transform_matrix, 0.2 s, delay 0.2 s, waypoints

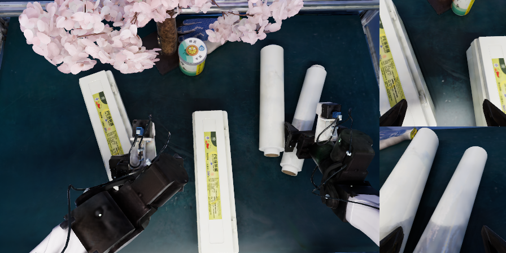R 371 -310 53, 82 8 -57, 5 -100 -6, 96. L 274 79 160, 62 -8 -78, -7 -100 5, 97. Camera 151 3 769, 30 -1 -95, -3 -100 0
right matrix: 0.574 0.052 0.817 0.371 -0.020 -0.997 0.078 -0.310 0.819 -0.061 -0.571 0.053; gripper: 0.096
left matrix: 0.782 -0.065 0.620 0.274 -0.019 -0.996 -0.082 0.079 0.623 0.052 -0.780 0.160; gripper: 0.097

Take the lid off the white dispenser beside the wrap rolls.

left matrix: 0.846 -0.001 0.533 0.250 0.002 -1.000 -0.005 0.045 0.533 0.006 -0.846 0.153
